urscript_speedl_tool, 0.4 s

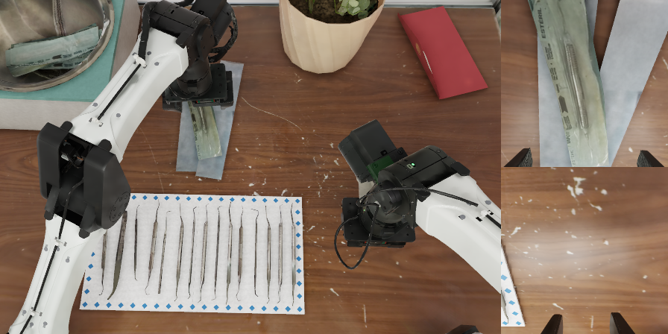R 195 762 208, -1 100 -1, 100 1 -2, 36. L -81 777 460, 3 100 8, 100 -4 6, 75. Camera 850, 1 92 40, 100 -1 0

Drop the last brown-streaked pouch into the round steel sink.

speedl(in_tool([0.000, 0.000, 0.000, 0.00, 0.00, 0.00]), a=5) # right
rq_move(157) # right
speedl(in_tool([-0.007, 0.014, 0.016, -0.01, -0.04, -0.07]), a=5) # left
rq_move(45) # left
